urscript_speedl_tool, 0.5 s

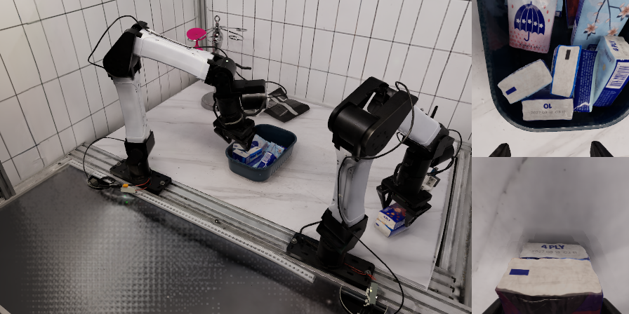R 421 670 666, 0 100 0, 49 0 -87, 66. L 11 594 872, 17 96 24, 79 1 -62, 61. Camera 718, 0 59 81, 100 -1 0

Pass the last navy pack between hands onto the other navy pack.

speedl(in_tool([-0.001, 0.000, -0.068, 0.00, -0.01, 0.00]), a=5) # right
rq_move(63) # right
speedl(in_tool([-0.003, 0.002, 0.054, 0.00, 0.00, 0.00]), a=5) # left
rq_move(85) # left
